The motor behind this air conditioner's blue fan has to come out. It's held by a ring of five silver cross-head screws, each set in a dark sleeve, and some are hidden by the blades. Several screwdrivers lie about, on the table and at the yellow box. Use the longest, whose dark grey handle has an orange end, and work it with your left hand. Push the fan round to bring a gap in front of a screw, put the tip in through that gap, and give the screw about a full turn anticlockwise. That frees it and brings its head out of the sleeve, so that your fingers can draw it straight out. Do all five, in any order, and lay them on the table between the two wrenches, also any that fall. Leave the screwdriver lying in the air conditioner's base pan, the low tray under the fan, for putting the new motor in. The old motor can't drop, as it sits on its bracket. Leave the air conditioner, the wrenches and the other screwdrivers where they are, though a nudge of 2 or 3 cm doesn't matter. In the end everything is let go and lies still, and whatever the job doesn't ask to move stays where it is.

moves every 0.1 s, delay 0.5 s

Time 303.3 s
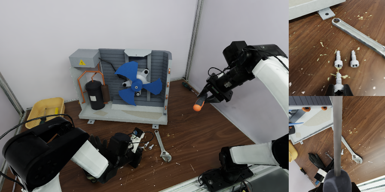C537 R554594374452582530569557455024 L492656361550555567580501440012

L499500500499500500506
hold
hold
hold
L500484501
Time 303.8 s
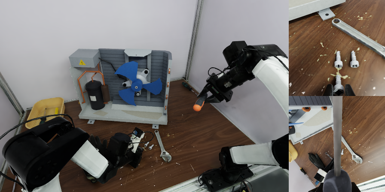C537 R554594374452582530569557455024 L492656361550555567580501440020

L500466502501500500500
L501455519508497502506
L503453537514494504506
L501470547516491507500
L497484548516489510500
L495493539514490509500
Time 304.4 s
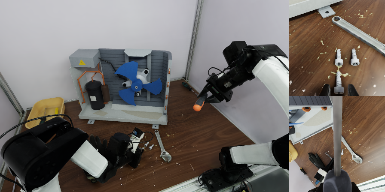C537 R554594374452582530569557455024 L491656360550557566580500439023

L496486542517490507500
L498476547521489506500
L500473545520490504500
L500472546521490504500
L498472547522490505500
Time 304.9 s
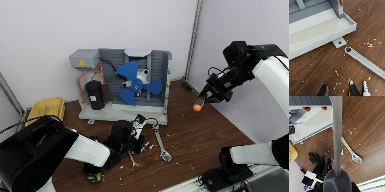C537 R554594374452582530569557455024 L493644372544548576582513445028

L498476543519490504500
L497476543520490505500
L498474544521489505500
L498475540519490504500
L497476541519490504500
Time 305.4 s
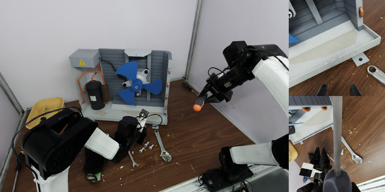C537 R554594374452582530569557455024 L493641386533537587585529456028

L497475542520490505500
L497477536517491504500
L497482534514492503500
L498483533512494502500
L500486536509495501500
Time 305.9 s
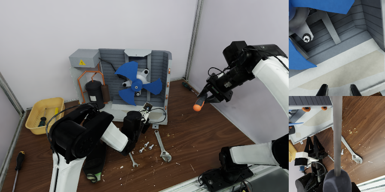C537 R554594374452582530569557455024 L494637402522521595586542471028

L500491534506496501500
L494496528503497500500
L490502523
L481507516
L476509510
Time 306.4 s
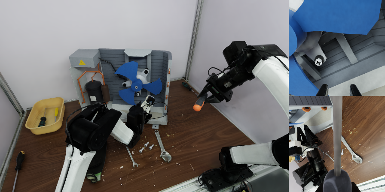C537 R554594374452582530569557455024 L494633415515506599585550484028

L475507506
L476505503
L478501502
L478495502
L491490502
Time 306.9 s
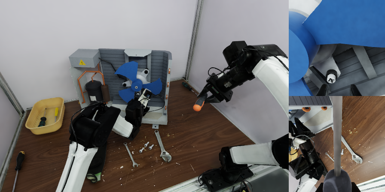C537 R554594374452582530569557455024 L489629426510500600586550491028

L502487500503499499500
L509485500503499499500
L511485501503499499500
L511485502503498499500
L514484503503499498500
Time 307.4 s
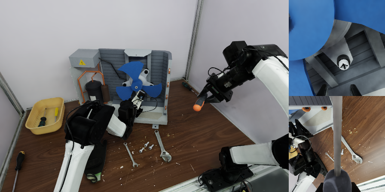C537 R554594374452582530569557455024 L483634427513504599585552487028

L512486503503499498500
L510489505502499499500
L508492507
L507493507
L506496505
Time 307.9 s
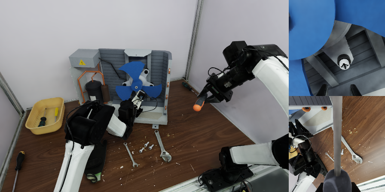C537 R554594374452582530569557455024 L483633427512504599585552488028

L505501502
L505502501
L505502501
L505502501
L503502501
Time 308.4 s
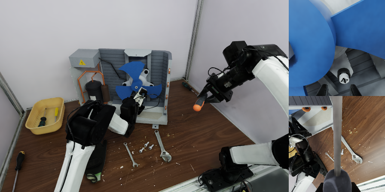C537 R554594374452582530569557455024 L485630429512501599585551489028

L500502501
hold
hold
hold
hold
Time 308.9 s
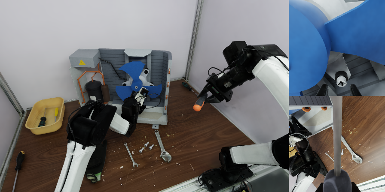C537 R554594374452582530569557455024 L487629429512501599585551489028

L500500502
L500500503
L500501504
L500501504
L500502504
L500502504
L500502503
L500502503
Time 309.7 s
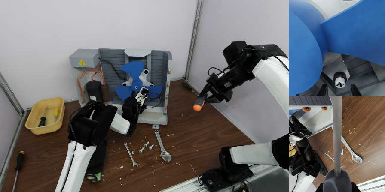C537 R554594374452582530569557455024 L487630430511501599585551490028

L500502503
L500501503
L501501503
L501501502
L500501502
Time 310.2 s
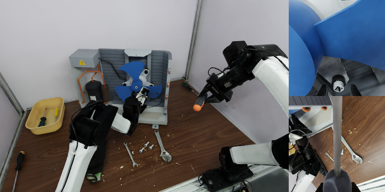C537 R554594374452582530569557455024 L487630431511501599585551490028

L500502501
L500502501
hold
hold
hold
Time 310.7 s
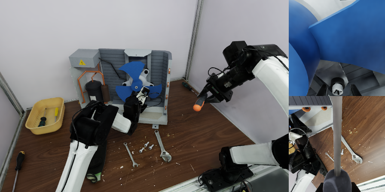C537 R554594374452582530569557455024 L488630432511501599585551490028

hold
hold
L500500501500500500480
L500500501500500500479
L500500500500500500489
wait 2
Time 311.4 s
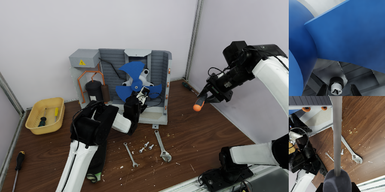C537 R554594374452582530569557455024 L488631432511502599585551489028

hold
L501501500500500500504
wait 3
L499501494
L499501488
L497501482
L495501476
L495501464
L494500455
L495497456
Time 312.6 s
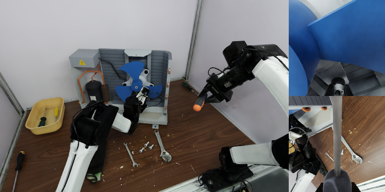C537 R554594374452582530569557455024 L488630432511501599585551490012

L495486456501499498500
L494469458506499495500
L493460459508499494500
L495464459504500491500
L496473458498503489500
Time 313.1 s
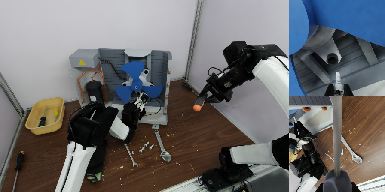C537 R554594374452582530569557455024 L486637422512506599584553486012

L496480463495503489500
L498488463490505488500
L501497461485507488500
L502506454481510488500
L503510452479511487500
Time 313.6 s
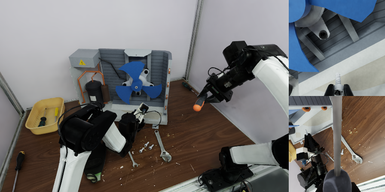C537 R554594374452582530569557455024 L486639405515513598583552480012

L504513451477512487500
L504516451476512487500
L504517450476512488500
L504517451476511488500
L501513463482508491500
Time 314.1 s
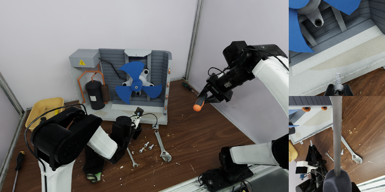C537 R554594374452582530569557455024 L484639391524527593586539466012

L499514471486505493500
L499515477490504494500
L498514479492503495500
L497511483493503495500
L497508487495502496500
